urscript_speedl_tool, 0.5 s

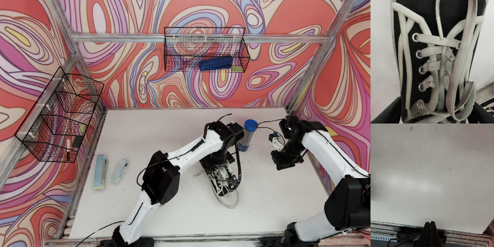R 389 737 399, 0 100 -1, 98 1 18, 0. L 132 759 409, 3 100 2, -89 4 -45, 78. Camera 884, 0 76 65, 100 0 0

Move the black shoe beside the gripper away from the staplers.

speedl(in_tool([0.000, 0.000, 0.000, 0.00, 0.00, 0.00]), a=5) # right
rq_move(255) # right
speedl(in_tool([0.055, -0.076, 0.066, 0.01, -0.04, 0.29]), a=5) # left
rq_move(154) # left
